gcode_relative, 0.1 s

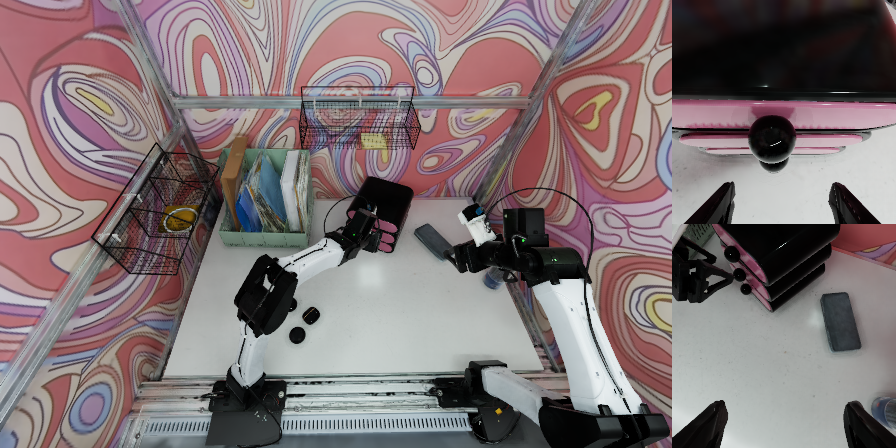R 276 -259 292, 63 26 -73, 38 -93 0, 72. L 443 -46 147, 68 -37 -63, -43 -90 5, 59. Camera -127 67 881, 64 -1 -77, -1 -100 0

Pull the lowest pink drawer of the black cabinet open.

T1 G91 G1 X0.0 Y0.0 Z0.0 A0.0 B0.0 C0.0 S73.5
T2 G91 G1 X-1.6 Y2.8 Z-17.3 A-2.4 B-0.5 C0.5 S54.4
